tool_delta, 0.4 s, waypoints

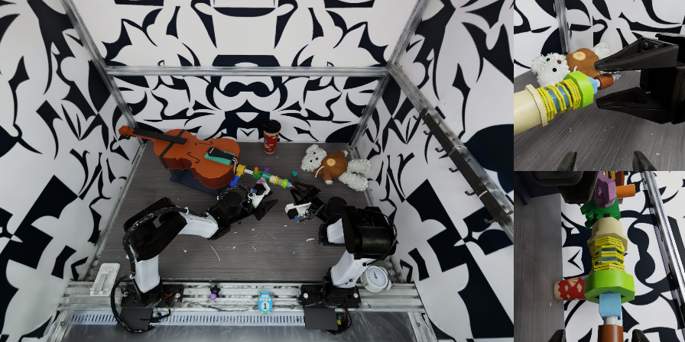R 159 742 492, -68 0 74, 11 -99 9, 40. L 70 741 448, 86 12 50, 50 1 -87, 35. Camera 897, 1 79 61, 100 -1 0

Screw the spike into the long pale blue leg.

R500506497499497499496 L500500500500500500501
